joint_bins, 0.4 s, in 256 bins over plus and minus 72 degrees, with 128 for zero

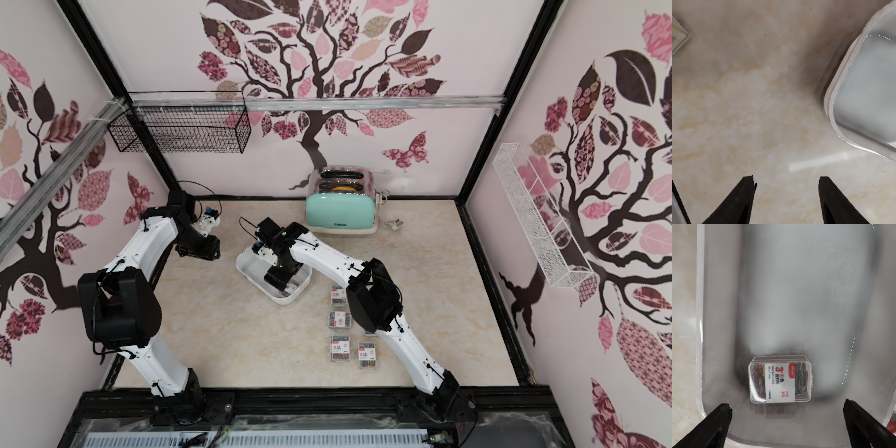R joints 49 138 128 -66 -1 -10, 340 98 92, 14 20 -97, 86 -51 3, 82. L joints 6 104 87 -60 5 19, 388 328 143, 24 -6 -97, -25 -97 -1, 45. Camera -129 -60 899, 64 0 -77, -1 -100 -1

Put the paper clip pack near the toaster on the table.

128 128 128 128 128 128 223 128 128 128 128 128 128 121
